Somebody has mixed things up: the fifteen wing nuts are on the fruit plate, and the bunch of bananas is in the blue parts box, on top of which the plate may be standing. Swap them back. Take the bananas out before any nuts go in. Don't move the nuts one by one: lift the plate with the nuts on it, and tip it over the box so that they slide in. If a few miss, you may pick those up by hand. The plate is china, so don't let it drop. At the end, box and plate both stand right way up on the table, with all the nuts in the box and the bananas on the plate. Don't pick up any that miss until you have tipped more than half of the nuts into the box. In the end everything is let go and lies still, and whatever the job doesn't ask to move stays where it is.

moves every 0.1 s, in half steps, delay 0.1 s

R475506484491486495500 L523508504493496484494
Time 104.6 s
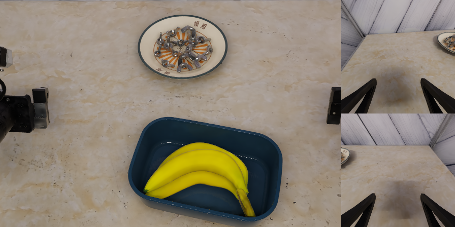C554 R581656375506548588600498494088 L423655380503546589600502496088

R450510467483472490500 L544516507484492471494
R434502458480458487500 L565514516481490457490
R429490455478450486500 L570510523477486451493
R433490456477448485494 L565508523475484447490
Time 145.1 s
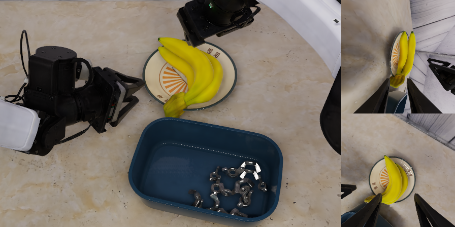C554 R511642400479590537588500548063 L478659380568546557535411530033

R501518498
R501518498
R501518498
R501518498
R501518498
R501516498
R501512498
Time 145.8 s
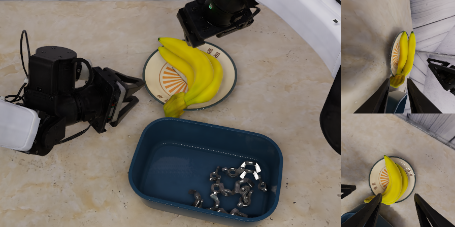C554 R511642400480591537588500548063 L478659380568546557535411530033

R500508500
hold
hold
hold
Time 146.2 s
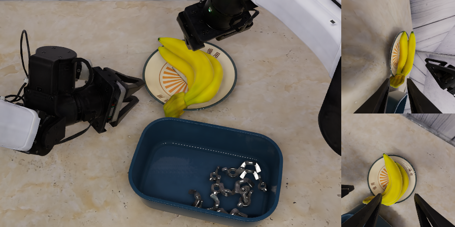C554 R511644399480591536588500548063 L478659380568546557535411530033

hold
hold
hold
hold
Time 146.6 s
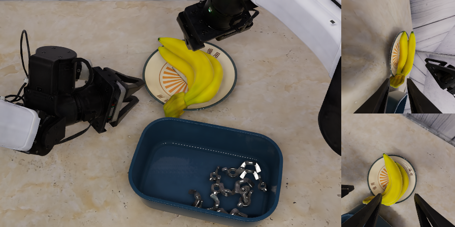C554 R511644399480591536588500548063 L478659380568546557535411530033

hold
hold
hold
hold
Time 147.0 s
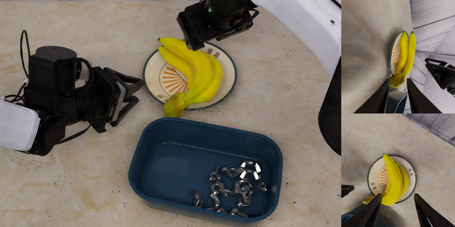C554 R511644399480591536588500548063 L478659380568546557535411530033

hold
hold
hold
hold
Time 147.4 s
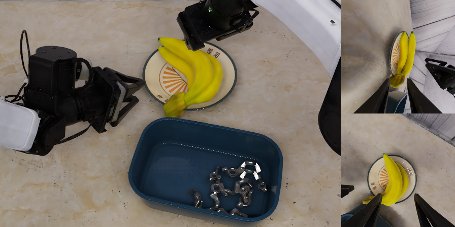C554 R511644399480591536588500548063 L478659380568546557535411530033

done
